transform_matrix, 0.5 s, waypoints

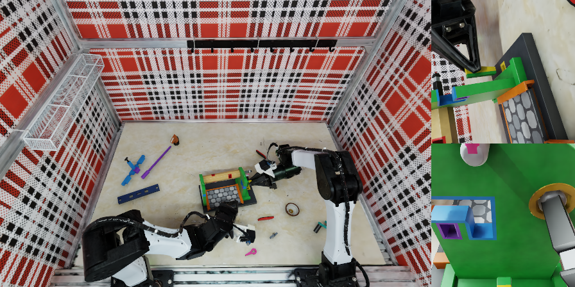R 347 -89 64, -18 92 -34, 98 19 1, 7. L 216 -6 93, 73 -52 -44, -42 16 -89, 53. Camera -121 64 886, 64 -1 -77, -1 -100 0
right matrix: -0.071 0.981 -0.179 0.347 0.335 0.192 0.922 -0.089 0.939 0.006 -0.343 0.064; gripper: 0.007
left matrix: -0.538 -0.421 0.730 0.216 -0.836 0.161 -0.524 -0.006 0.103 -0.893 -0.439 0.093; gripper: 0.053

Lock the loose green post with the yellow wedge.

right matrix: -0.068 0.980 -0.189 0.349 0.339 0.201 0.919 -0.092 0.939 -0.002 -0.345 0.051; gripper: 0.000
left gripper: 0.054
